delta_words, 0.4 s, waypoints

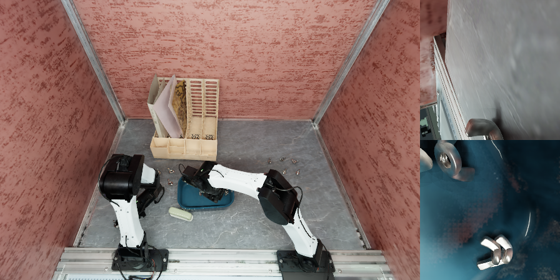R 52 834 394, 32 90 30, 46 -43 77, 23. L -367 881 274, -73 49 -46, 42 87 26, 15. Camera 896, 0 78 63, 100 0 0

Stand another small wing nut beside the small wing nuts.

R right 9 down 30 away 13 tipaway 1 close 1 L right 28 up 46 away 12 tipnear 2 ccw 1 tipright 1 close 1
